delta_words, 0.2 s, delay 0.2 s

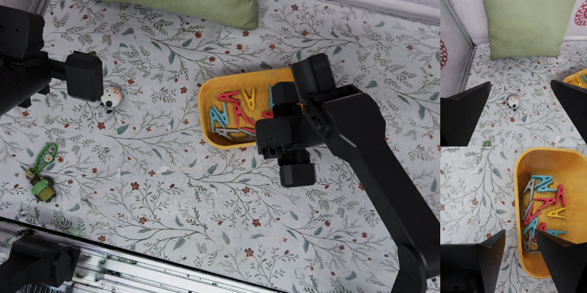R 117 658 175, -28 95 12, -9 -15 98, 41. L -240 487 272, 19 67 72, 97 -1 -24, 85. Camera 760, 1 97 24, 100 -1 0

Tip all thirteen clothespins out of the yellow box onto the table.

R left 2 down 3 away 1 tipnear 1 ccw 3 tipright 1 open 1 L right 0 tipaway 0
